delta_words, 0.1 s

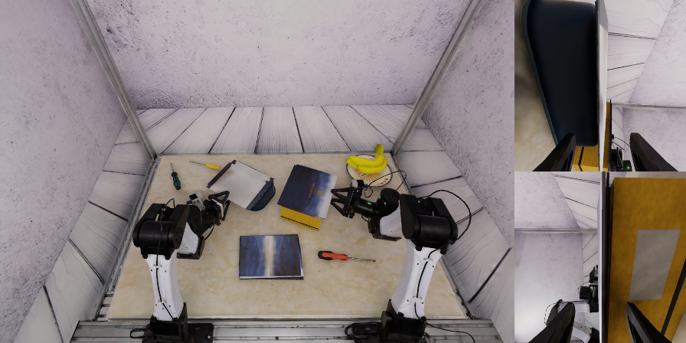R 271 784 563, -89 4 46, 4 100 -2, 50. L -132 799 570, 55 10 83, 5 -99 9, 49. Camera 880, -1 75 66, 100 2 0

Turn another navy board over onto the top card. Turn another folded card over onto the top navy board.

R tipaway 0 close 1 L right 1 down 1 near 2 tipaway 0 open 1
